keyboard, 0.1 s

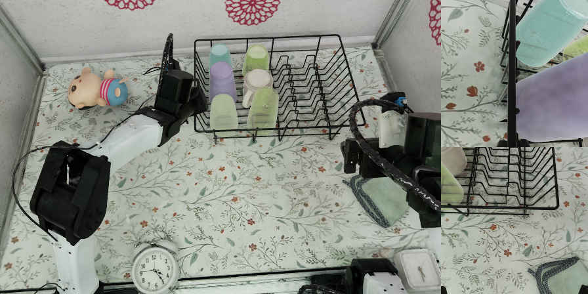R 286 579 306, -5 71 70, 100 0 6, 93. L -80 726 544, 26 60 75, 90 -43 4, 8. Camera 835, -2 88 47, 100 2 0

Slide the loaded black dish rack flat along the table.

L> a14 r1 s5 q1 x8
